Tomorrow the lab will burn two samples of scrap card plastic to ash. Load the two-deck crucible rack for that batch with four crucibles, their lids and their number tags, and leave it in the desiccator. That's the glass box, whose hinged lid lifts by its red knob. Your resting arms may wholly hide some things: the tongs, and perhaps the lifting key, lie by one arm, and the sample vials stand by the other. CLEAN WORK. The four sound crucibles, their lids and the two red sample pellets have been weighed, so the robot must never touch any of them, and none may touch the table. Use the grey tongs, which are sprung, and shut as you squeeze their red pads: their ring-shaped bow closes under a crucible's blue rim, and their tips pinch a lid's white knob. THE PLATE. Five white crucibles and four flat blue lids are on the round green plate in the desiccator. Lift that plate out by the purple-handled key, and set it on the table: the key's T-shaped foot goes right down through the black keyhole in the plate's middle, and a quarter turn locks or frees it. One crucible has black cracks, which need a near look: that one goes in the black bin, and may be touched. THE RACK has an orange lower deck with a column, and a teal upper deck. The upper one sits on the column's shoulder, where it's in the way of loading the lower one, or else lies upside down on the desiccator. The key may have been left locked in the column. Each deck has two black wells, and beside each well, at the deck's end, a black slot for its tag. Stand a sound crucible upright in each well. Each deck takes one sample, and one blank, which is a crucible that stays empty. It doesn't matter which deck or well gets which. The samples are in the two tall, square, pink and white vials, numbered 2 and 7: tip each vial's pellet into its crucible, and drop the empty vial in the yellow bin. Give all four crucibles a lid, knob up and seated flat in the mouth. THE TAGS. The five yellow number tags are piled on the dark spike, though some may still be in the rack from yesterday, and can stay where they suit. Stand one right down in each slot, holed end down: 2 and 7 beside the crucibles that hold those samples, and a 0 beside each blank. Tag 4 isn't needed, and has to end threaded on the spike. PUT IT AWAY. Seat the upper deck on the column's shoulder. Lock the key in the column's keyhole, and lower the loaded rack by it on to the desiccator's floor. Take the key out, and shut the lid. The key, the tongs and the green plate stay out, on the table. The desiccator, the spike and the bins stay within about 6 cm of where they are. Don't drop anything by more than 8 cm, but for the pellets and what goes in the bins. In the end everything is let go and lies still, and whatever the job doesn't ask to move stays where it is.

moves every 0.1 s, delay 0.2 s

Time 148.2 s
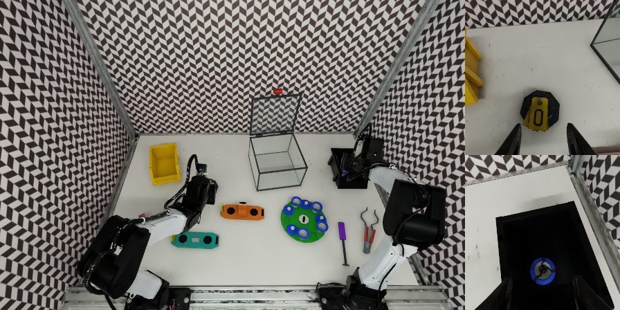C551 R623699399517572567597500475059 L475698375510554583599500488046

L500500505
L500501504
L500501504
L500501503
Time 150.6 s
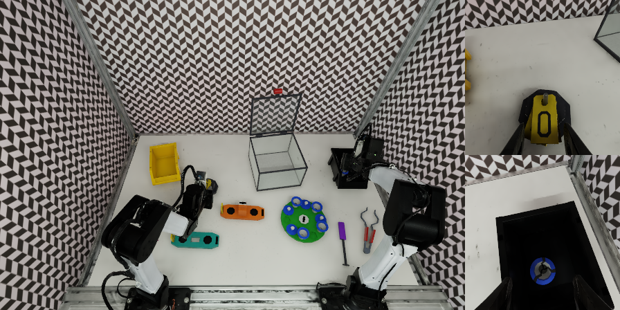C551 R623699399517572567597500475059 L473709378516547587598501481040

L501498501
L501498501
hold
hold
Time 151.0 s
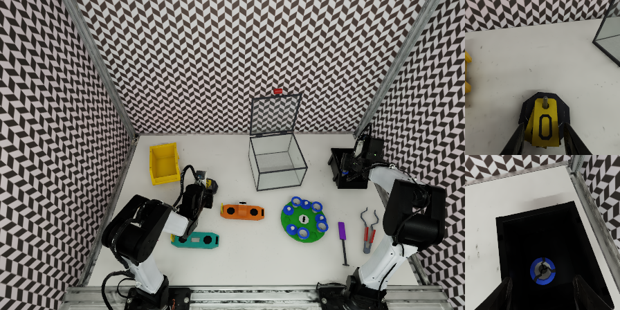C551 R623699399517572567597500475059 L473709379516545588598501481040

hold
L500499500500500500482
L500499500500500500482
L500499500500500500490
hold
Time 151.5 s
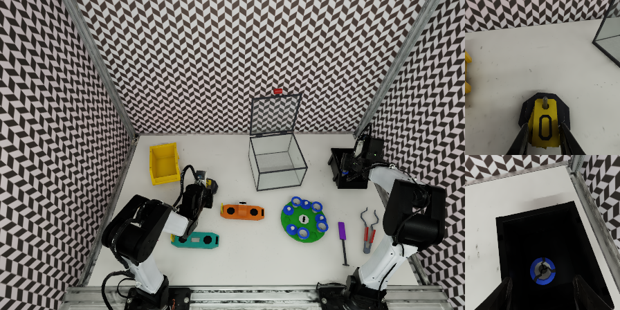C551 R623699399517572567597500475059 L473709379517545588598501481029

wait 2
L500489500500500500507
L500478500
L501468500499501501500
L501463502499502501500
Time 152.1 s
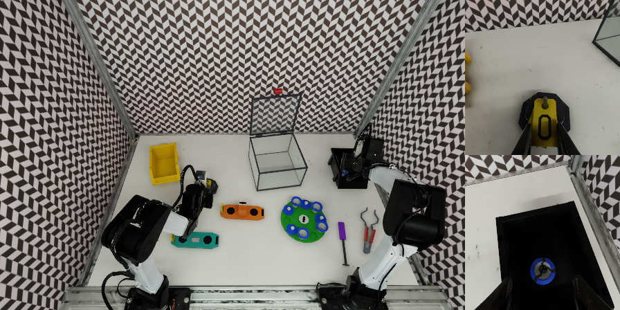C551 R623699399517572567597500475059 L473708378517546587598501481025

L502473500494506507500
L501487497488510513500
L500497493483512518500
L500501490481514520500
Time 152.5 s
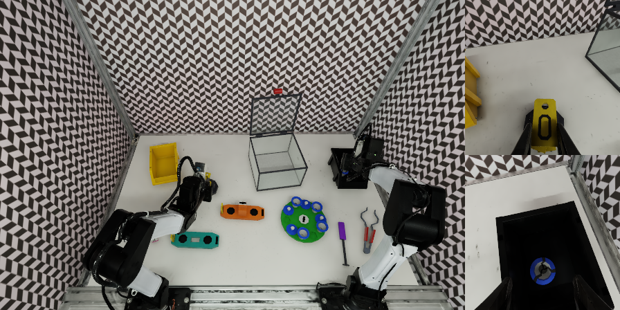C551 R623699399517572567597500475059 L474696380518545587598502478025

L501501486481515520500
L501501484481516520500
L501500481481516520500
L501498480482516520500
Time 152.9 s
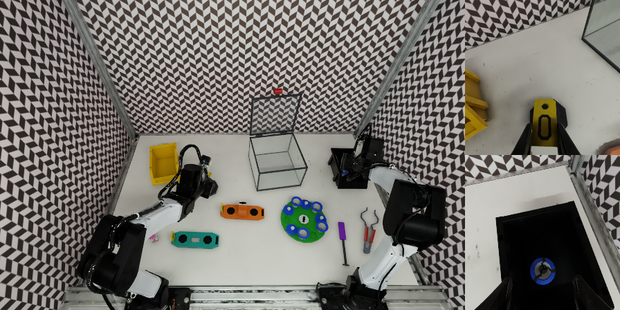C551 R623699399517572567597500475059 L474694379519560577593515465025

L501498478482516520500
L502500476481516520500
L503502474480517521500
L504505472479517521500
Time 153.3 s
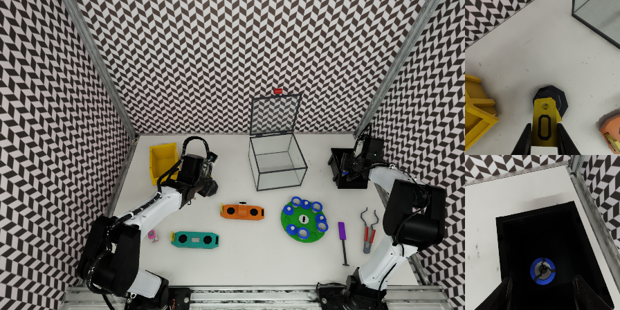C551 R623699399517572567597500475059 L475690377517573566583525450025

L503508469479516522500
L501508466479515522500
L501507465480515523500
L500506465480515523500
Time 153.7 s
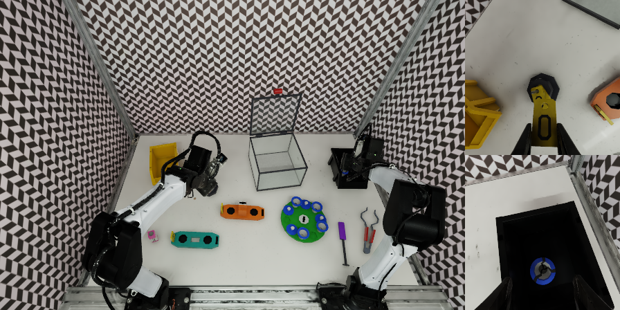C551 R623699399517572567597500475059 L478688371513585551568530433025

L500505463481515523500
L499505462481514523500
L499505459481514523500
L499505458481514524500
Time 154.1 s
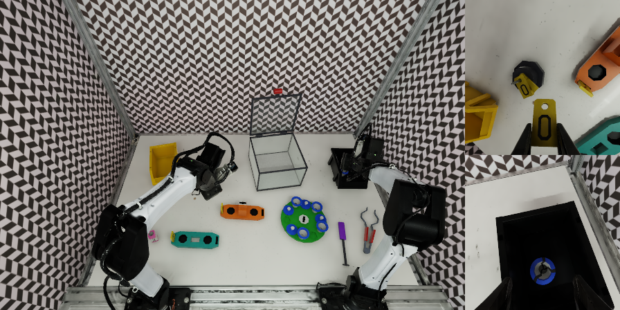C551 R623699399517572567597500475059 L481688364503593537550530419025

L499507456481514524500
L498507454481514524500
L498509452482513524500
L498510451482513524500
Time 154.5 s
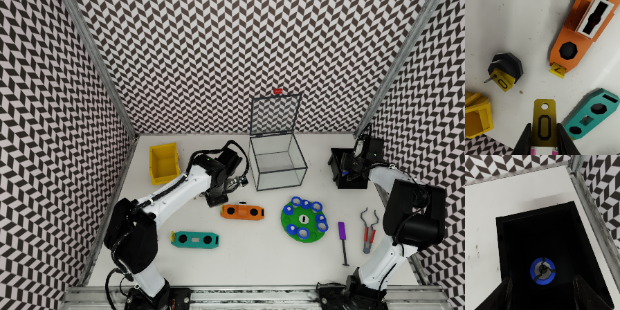C551 R623699399517572567597500475059 L484689353490597523531525408025

L499514452483512523500
L498516455485511522500
L495514463488508519500
L492515471490505516500
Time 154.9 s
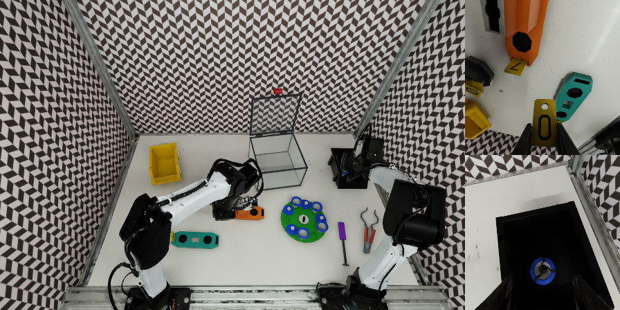C551 R623699399517572567597500475059 L488694340475596512512515402025

L489517477492502514500
L487519480493501513500
L488517482494501512500
L490514485495501510500
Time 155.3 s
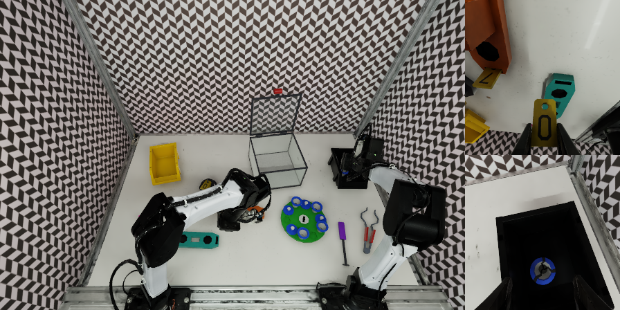C551 R623699399517572567597500475059 L490699333467594507503509400025

L492511488496501509500
L491511489496500509500
L491510488496500509500
L490510488496500509500
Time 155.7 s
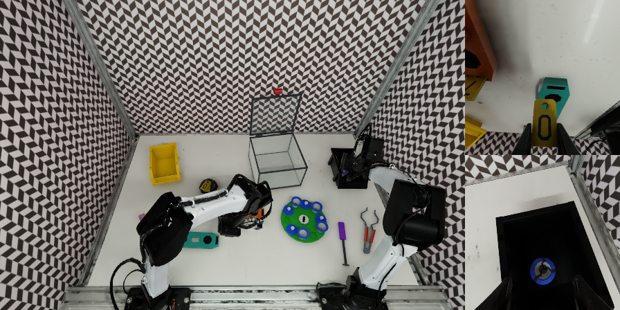C551 R623699399517572567597500475059 L490703331464593505501506400025

L490510488496501509500
L490507489496500508500
L490505490497500508500
L489502491497500508500
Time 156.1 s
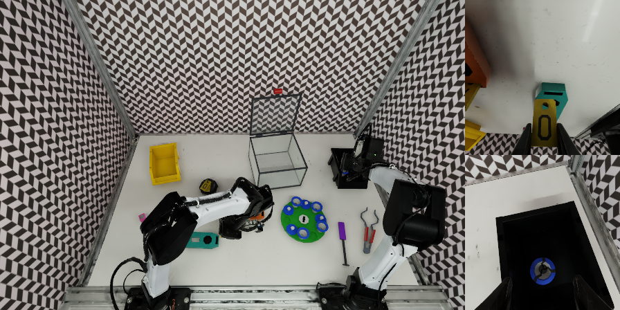C551 R623699399517572567597500475059 L491705330462592505499505400025

L489502491497500508500
L488501491497499508500
L488501491497499508500
L488501491497500507500
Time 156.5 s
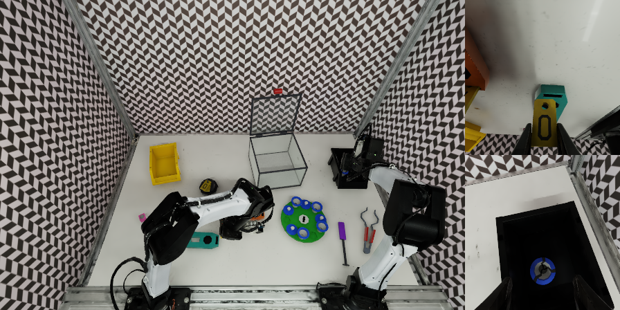C551 R623699399517572567597500475059 L491706330462592505499505400025

L490499493497500506500
L494498496498500504500
L497498499
hold
